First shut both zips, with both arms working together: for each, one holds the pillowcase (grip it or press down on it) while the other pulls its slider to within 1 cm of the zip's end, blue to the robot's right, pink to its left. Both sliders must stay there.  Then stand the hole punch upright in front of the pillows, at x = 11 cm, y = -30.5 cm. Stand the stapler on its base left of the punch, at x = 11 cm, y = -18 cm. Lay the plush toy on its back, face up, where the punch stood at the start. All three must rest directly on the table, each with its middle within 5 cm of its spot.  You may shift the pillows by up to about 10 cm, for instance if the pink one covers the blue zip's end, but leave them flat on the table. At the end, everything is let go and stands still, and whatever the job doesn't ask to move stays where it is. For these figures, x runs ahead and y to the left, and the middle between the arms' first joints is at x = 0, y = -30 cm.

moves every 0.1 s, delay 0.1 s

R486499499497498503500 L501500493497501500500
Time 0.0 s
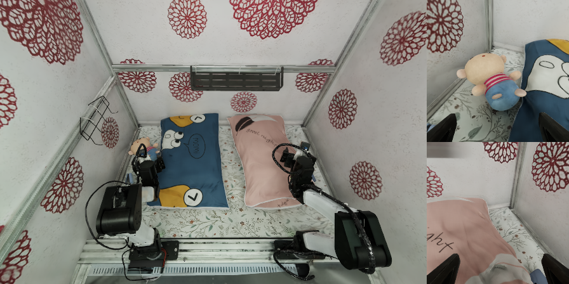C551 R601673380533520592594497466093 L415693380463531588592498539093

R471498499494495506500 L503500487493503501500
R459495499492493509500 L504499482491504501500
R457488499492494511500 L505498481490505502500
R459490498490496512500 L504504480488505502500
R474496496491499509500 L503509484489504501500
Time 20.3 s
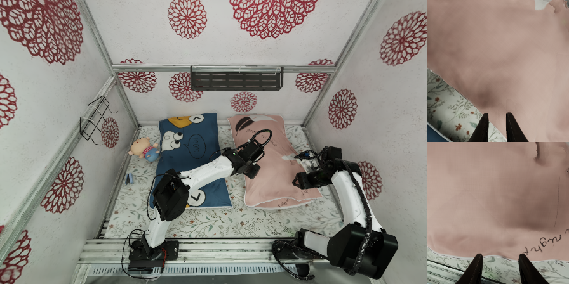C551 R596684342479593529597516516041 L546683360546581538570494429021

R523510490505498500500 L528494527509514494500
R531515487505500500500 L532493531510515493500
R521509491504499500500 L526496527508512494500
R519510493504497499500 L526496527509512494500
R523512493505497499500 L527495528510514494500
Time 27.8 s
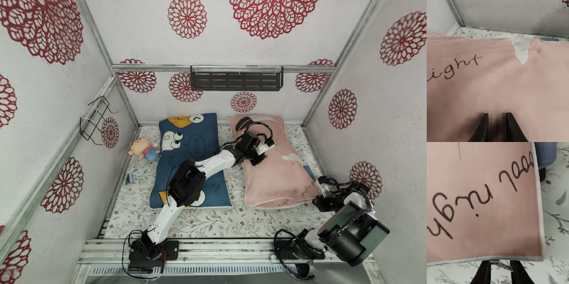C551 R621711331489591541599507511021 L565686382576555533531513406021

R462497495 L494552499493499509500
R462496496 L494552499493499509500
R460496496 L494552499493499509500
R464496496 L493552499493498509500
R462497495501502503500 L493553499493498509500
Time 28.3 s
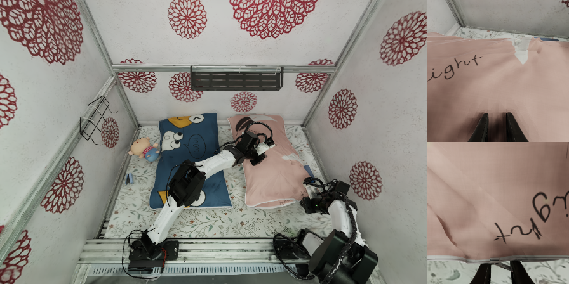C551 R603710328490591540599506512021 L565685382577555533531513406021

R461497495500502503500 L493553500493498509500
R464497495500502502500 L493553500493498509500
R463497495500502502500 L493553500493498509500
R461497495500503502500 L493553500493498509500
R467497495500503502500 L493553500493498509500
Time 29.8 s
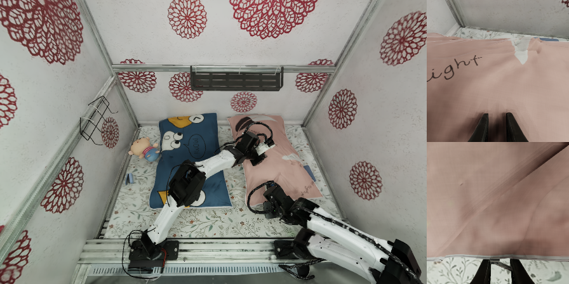C551 R560708323489591540599506515022 L565686382577555533531513406021

R465494498501505501500 L493551499493499509500
R469495498501504501500 L493551499493499509500
R470494499501504502500 L493551499493498509500
R474495499501504502500 L493551499493498509500
R478496500502504502500 L493551499493498509500
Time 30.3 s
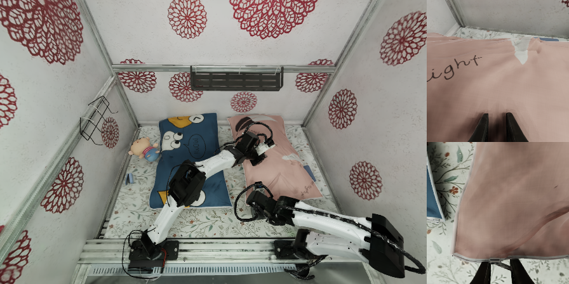C551 R548707321491592539599504513022 L565686382577555533531513406021

R480496500502503502500 L493551499493498509500
R483496500502503502500 L493551499493498509500
R487496501501503502500 L493551500493498509500
R487496501501503502500 L493551500493498509500
R487496501501502502500 L493551500493498509500
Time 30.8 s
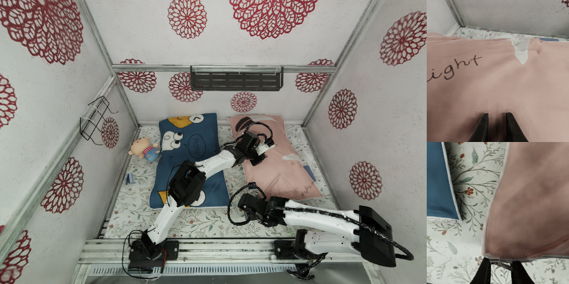C551 R541707321491591540599505512021 L565686382577555533531513406021

R486496501 L493551499493498509500
R489496501 L493551499493499509500
R488496501 L493551499493498509500
R486496500 L493551499493498509500
R483495500 L493551499493498509500
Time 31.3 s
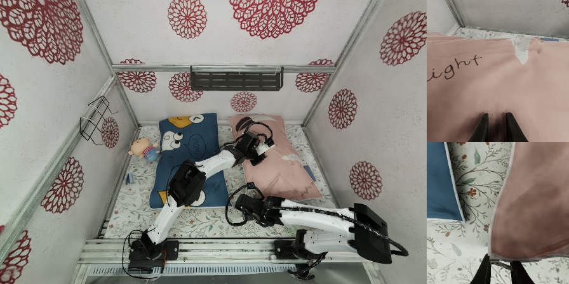C551 R540707321493591540599503510021 L565686382577555533531513406021

R483495500 L493551499493498509500
R484495499501499503500 L493551499493498509500
R486495499501498503500 L493551500493498509500
R487495498500498503500 L493551500493498509500
R487495498500498504500 L493551500493498509500
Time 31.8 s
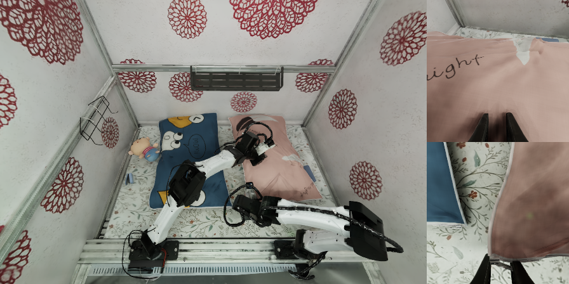C551 R539707321495591541600502508021 L565686382577555533531513406021

R487495498500497504500 L493551499493498509500
R488495499500497504500 L493551499493498509500
R488495498500497504500 L493551499493498509500
R488495498500497504500 L493551500493498509500
R490496499500497503500 L493551500493498509500
R493496499500497503500 L493551499493498509500
R493496499500497504515 L493551499493498509500
R493496499500497503515 L493551499493498509500
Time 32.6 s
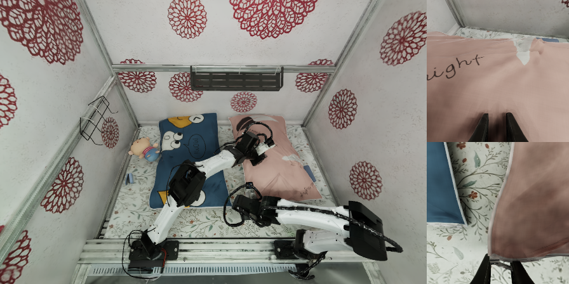C551 R538707321494591541600502508024 L565686382577555533531513406021

R494496500501498503510 L493551500493498509500
R498495503 L493551499493498509500
R498495504 L493551499493498509500
R499495504 L493551499493498509500
R501488496 L492537498493498509500
R503480489 L492522497493498509500
R510470490501501500500 L488502495493498509500
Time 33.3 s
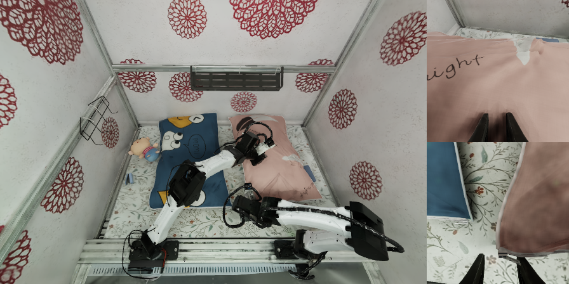C551 R536705319491591540599505512036 L565685382577555533531513406021

R519465495500503497500 L485484494493498509500
R536474507497506491500 L473486493493499510500
R548484515496506486500 L464488493494499510500
R555491519494506483500 L456488496496499509500
R543496511494502485500 L465486500499499505500
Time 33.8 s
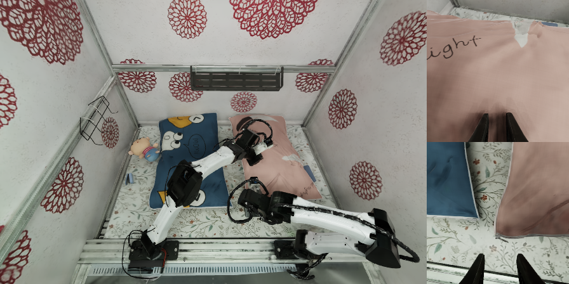C551 R541692321490591541599507508036 L557686379567568528531508405021

R540494510493501487500 L466485501500500504500
R540492512492502488500 L466485500501501503500
R546489517492504488500 L460486499500501504500
R537493511493502490500 L469483501
R536495508491501490526 L469482502502501502500
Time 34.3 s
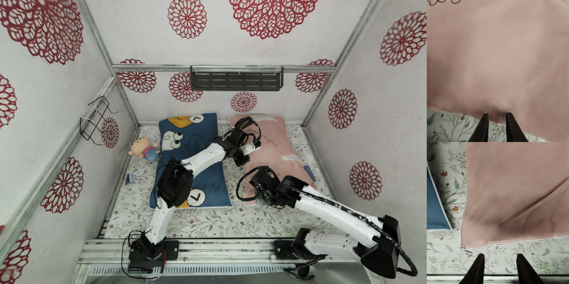C551 R556686330503593536600497500036 L539688377556579525532506406021

R538495509490502491526 L469484500501502502500
R544492515489505491514 L462487498500502504500
R535495509490503492500 L470486500
R533497508489501493512 L469487500501501502517
R536498508488501494512 L468488498501502503517
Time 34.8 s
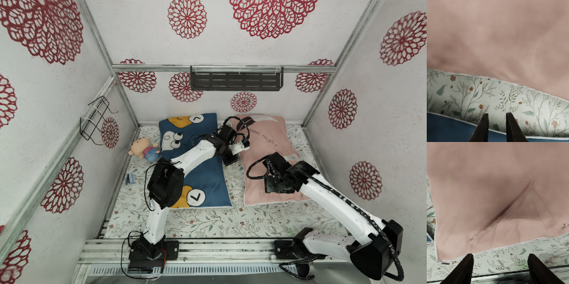C551 R567682336509595530600492495064 L526689377550584522532506405024

R542496513487503495506 L462489498500501504509
R533498508489502495500 L469488501
R530500507488500496500 L468488501501501503540
R533500508488500498500 L467490500500502504540
R540499513487501498500 L460492499500501505533
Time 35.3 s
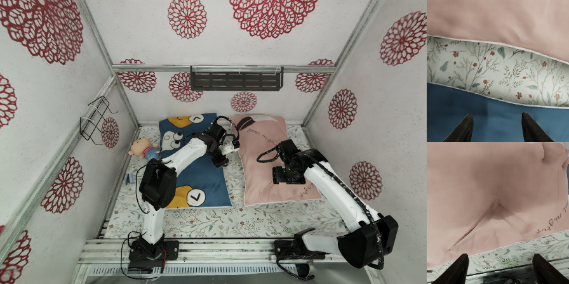C551 R579679344514597522599488491073 L512690375542589518531504405066

R532501508489500499500 L468492500501501504512
R529503507489498500500 L466492499501501504506
R531504508488497501500 L466492500501501505500
R538503513488498501500 L459494499500501506500
R530504508489498501500 L466493501501500505500
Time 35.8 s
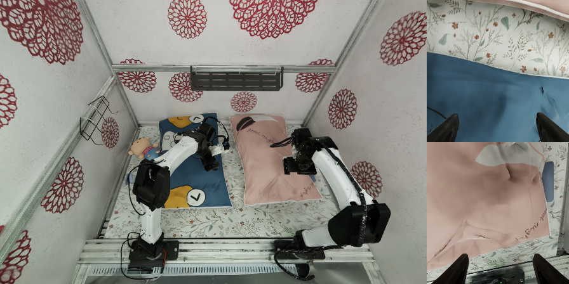C551 R593677352514598514599487489073 L497691374534593514531503405088

R528507506489496502500 L466493500501501505500
R529509507489495504500 L465494499500501506500
R536511512489495505500 L459495499500501507500
R529511507490496504500 L465494500501500505500
R525516506490493504500 L465495499500501506500
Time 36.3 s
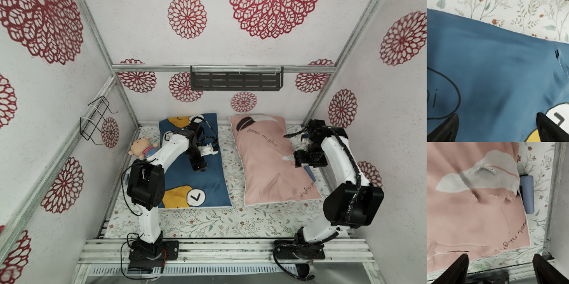C551 R608677361512599508599488492073 L480693373524597509532502405088

R525520506491492505500 L464495499500502506500
R530524510491492506500 L458496499500501507500
R526522506492495505500 L465495500501501505500
R522525507493494505500 L465496499500501506500
R520527508495493506500 L464496499500502507500
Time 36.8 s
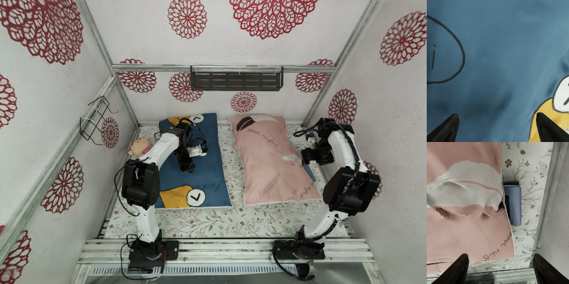C551 R617683365509600503600491499073 L467694372516599506532500405088

R524532512495492506500 L458497498499501508500
R521528508495495505500 L465496499500500506500
R518527506496495505500 L464498498500501507500
R514525505497495505500 L463498498499501507500
R516527506497495505500 L457499498499501508500
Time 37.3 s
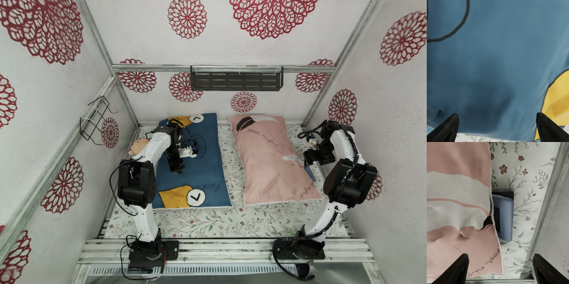C551 R625691370505600501600495508073 L452695371506600502531500405088

R514525504497497505500 L464497500500500507500
R511523502496498504500 L464499499499501507500
R509520500497498504500 L463501498498502508500
R509519501497498504500 L457503497497501509500
R508518498496499504500 L464504498498500507500
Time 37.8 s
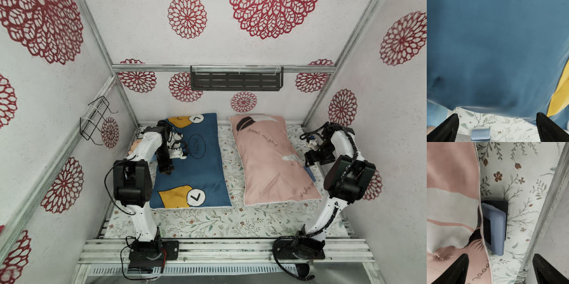C551 R629697373503600501599497513073 L439696370497600500531501405088

R505515496496500504500 L463506498497501507500
R502512494496501504500 L462509498496501508500
R501510494496501504500 L456510498496501509500
R501510493496501504500 L464510499496500507500
R501510493496501504500 L463510499496501507500
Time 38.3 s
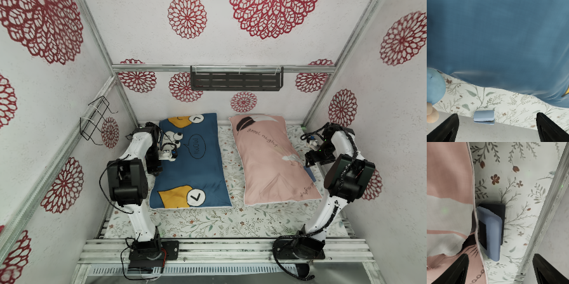C551 R630698374503600501599497514073 L423697369487599496532500405088

R501509492496502504500 L462510500497501508500
R499507493496501503500 L456511501497501509500
R498503494497500502500 L463509502498500508500
R497501496 L462511502497501508500
R498500498 L461512503497501508500
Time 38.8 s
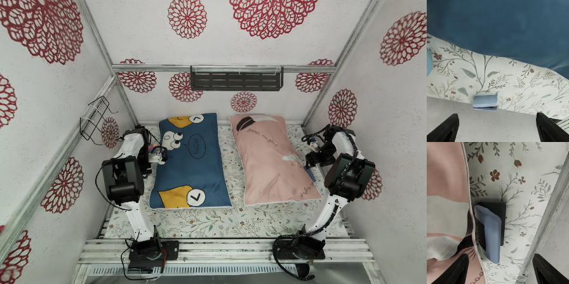C551 R631701373500600498599501513073 L409700367478597491532498405088

L457513503497501509500
L464510504499500508500
L469508506500500507500
L473508507501501506500
L474510506500501506500
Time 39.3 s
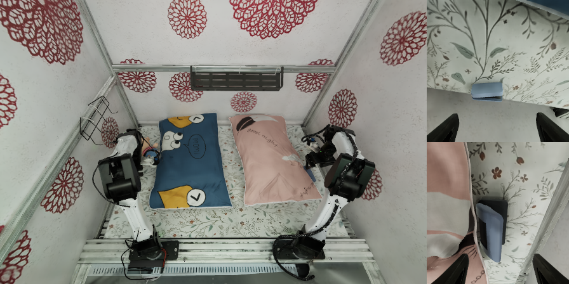C551 R630701372499600497599501513073 L397703365470594487532497405088

L476510505500500505500
L480509504500500504500
L484508504500500504500
L485507504500500503500
L486508503500499503500
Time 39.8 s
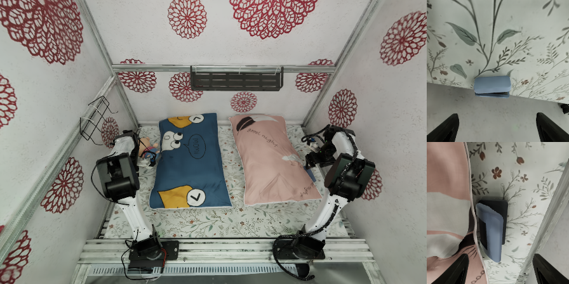C551 R630701372499600497599501513073 L391705366465593486531497405088

L486509503
L486508503500499503500
L487508503
L490506503
L493505503
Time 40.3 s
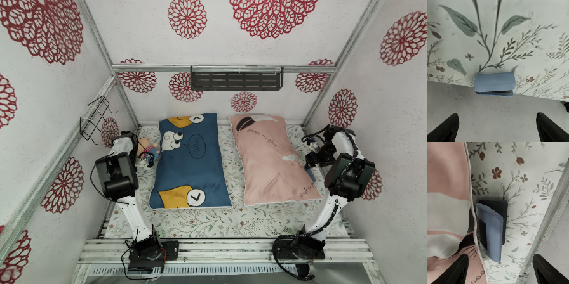C551 R630701372499600497599501513073 L388707366463592485531497405088

L494505503
L495505503
L495505503
L496504503
L497502503
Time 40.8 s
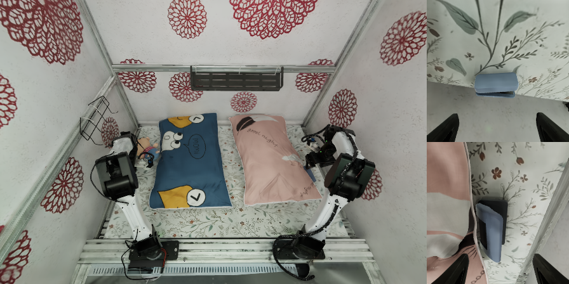C551 R630701372499600497599501513073 L386708366463592485532497405088

L498499503
L499498502
L499498502
L499498502
L499498501
L499498501
hold
L500498501
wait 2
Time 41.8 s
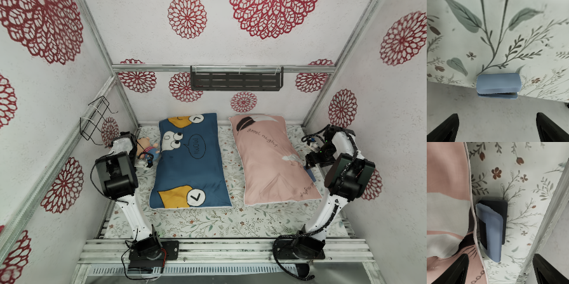C551 R630701372499600497599501513073 L386708366463592485532498405088

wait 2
R500501513503498500500
R500501526506495501500
R500503539510492503500
R497504546512489504500
R494503538510490504500
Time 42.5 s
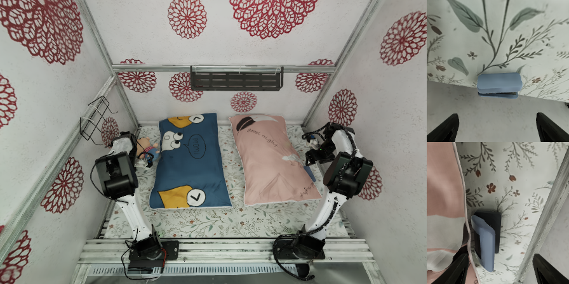C551 R632701380499600503599501517073 L386708366463592485532498405088

R492502540510489504500
R491501542511489504500
R492501536509491504500
R491502537510490505500
R491503540510489505500
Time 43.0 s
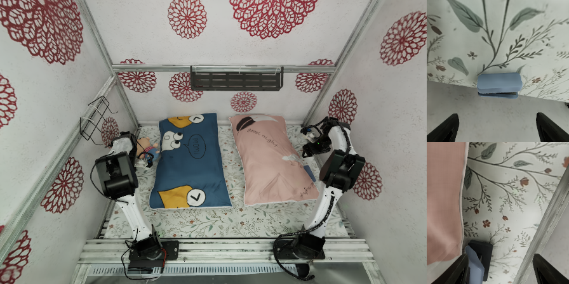C551 R632703396495599515596500529073 L386708366463592485532498405088

R491507535509490505500
R489513525506492504500
R486518511503495504500
R488519508503497503500
R486516505502498503500
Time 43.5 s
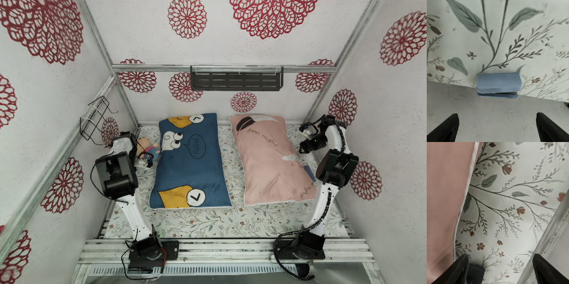C551 R631708404491597520593501536073 L386708366463592485532498405088

R485508504503498502500
R483500505503499502500
R481495504504499501500
R480489505505500501500
R476488503504500501500
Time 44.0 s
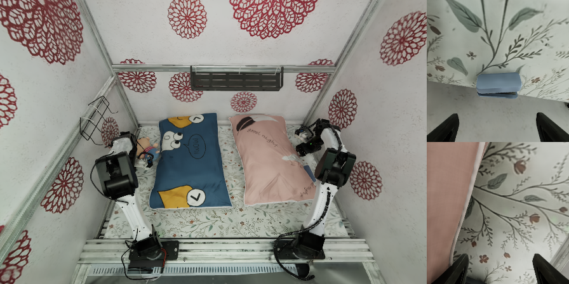C551 R629713404490598520593502538073 L386708366463592485532498405088

R469487501503500501500
R463488501503499502500
R466488500502499503500
R468489500502500503500
R471490500502500503500
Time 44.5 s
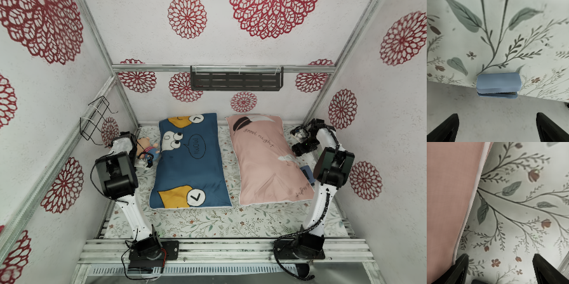C551 R622712404491597521592500538073 L386708366463592485532498405088

R472490498502501503500
R473490498502500503500
R473490498502500503500
R475490498502499503500
R475490498501499503500
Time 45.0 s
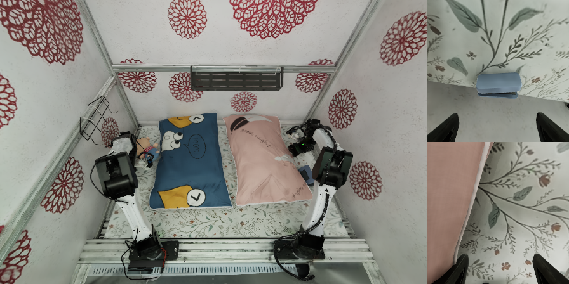C551 R618712404492597522593500537073 L386708366463592485532498405088

R475490498501499503500
R476490498501500503500
R478491498501500503500
R480491498501499503500
R483491498502499503500
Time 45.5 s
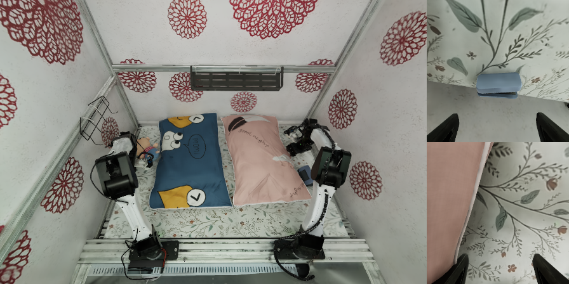C551 R615712404492597521593500537073 L386708366463592485532498405088

R484491498502499503500
R484491498502499503500
R484491497501499503500
R485491498501499503500
R489492500501499503500
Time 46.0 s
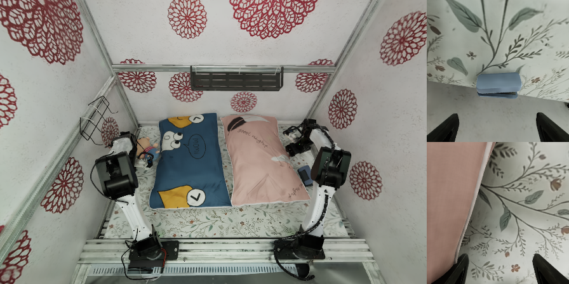C551 R612711403491597521593500538073 L386708366463592485532498405088

R494493500
R499495500
R500497499
R501498500
R502498500
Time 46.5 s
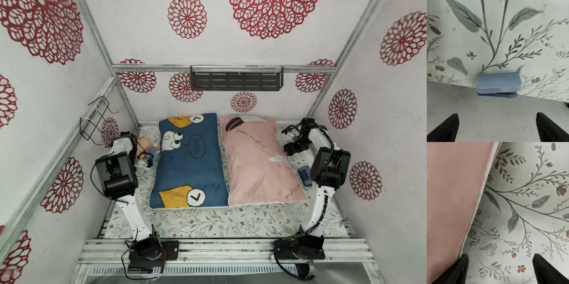C551 R610710403489597522592502538073 L386708366463592485532498405088

R502499500
R503499500
R503499501
R503499501
R503499501
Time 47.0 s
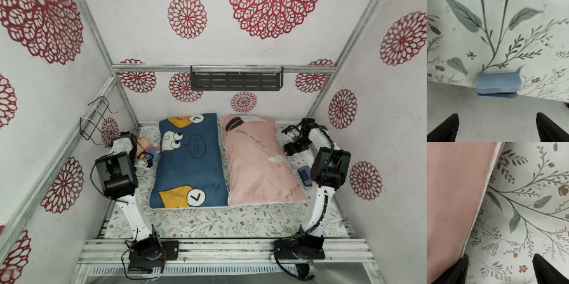C551 R610710403488597522592503539073 L386708366463592485532498405088

R504499501
R503499501
R502499501
R502500501
R502500501
R502500501
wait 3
R508499488496504497500 L501503500
R514498475491507496500 L501507500500498500500
R519496462485509495500 L501511500
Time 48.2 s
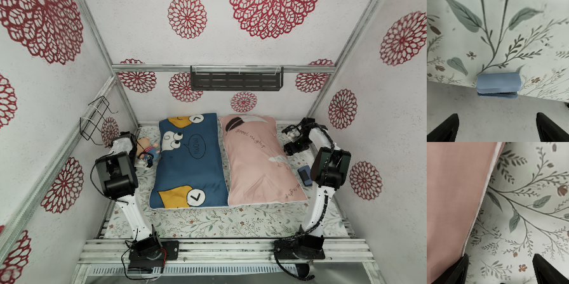C551 R610709403489597522592502538073 L386708366463592485532498405088

R524497451481511494500 L501514500500497500500
R524501453481511494500 L501517499500496500500
R525501452480511494500 L501520498499497500500
R524501450479511493500 L500522497498497500500
R522500452481510494500 L500523498
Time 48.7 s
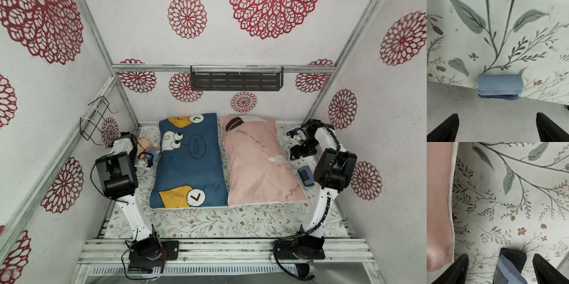C551 R617707390494600505596504527073 L386709367462592486534499406088

R523501451480511493500 L499524498
R524502449480511493500 L500526496497498499500
R521506451480510493500 L500525496497498499500
R516520457483508495500 L500524496497499499500
R512529465486506496500 L500524497
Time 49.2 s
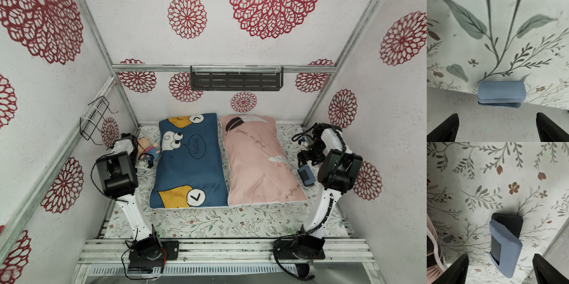C551 R624706376499599488599503515073 L386712367462592486534500406088

R508531473489504497500 L500524496497499499500
R508529484494502496500 L500524496497499499500
R508527490496501496500 L500523496497499499500
R507527491497501497500 L500522496497499499500
R507524492497501497500 L500522495497499499500
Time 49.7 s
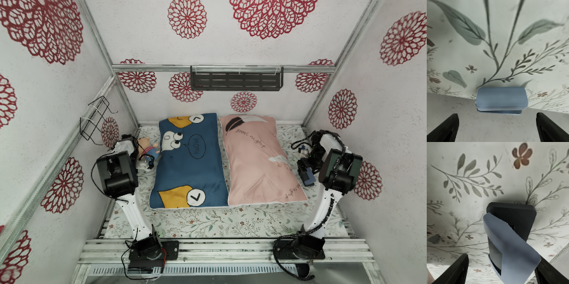C551 R625714369499598480599503511073 L386714367462592487534500406088

R507521492497501497500 L500521495496499499500
R506520492496501498500 L500521495496499499500
R506520491496501498500 L500520495496499499500
R505521490495501498500 L500519495497499499500
R505523488494501498500 L500519495497499499500
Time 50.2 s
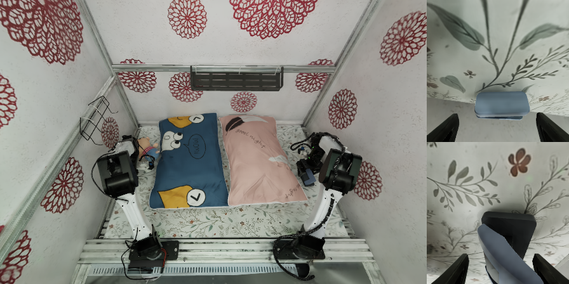C551 R626718370500598482599502511073 L386715367462592486534500406088

R504523488494501498500 L500519495497499499500
R504522488494501499500 L500518495497499499500
R504520487494501499500 L500518494496499499500
R504518488494501499500 L500518494496499499500
R504518487493501499500 L500518494496499499500
